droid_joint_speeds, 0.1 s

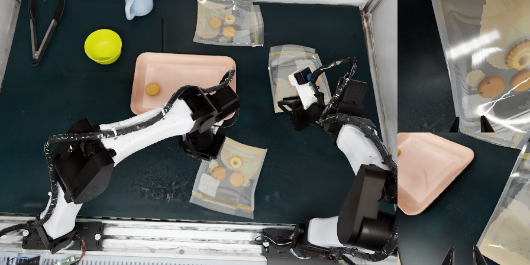R joints -12 89 44 -12 -43 -31, 356 -259 92, 53 58 -61, 61 -77 -19, 16. L joints -55 123 100 -67 15 -32, 207 -52 63, -22 -15 -96, -33 -92 22, 19. Camera -23 -38 918, 33 1 -94, 3 -100 0

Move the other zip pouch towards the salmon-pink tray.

[-0.01, 0.03, 0.03, -0.03, -0.01, -0.02, 0.83, 0.00, 0.00, 0.00, 0.02, 0.00, 0.01, 0.80]
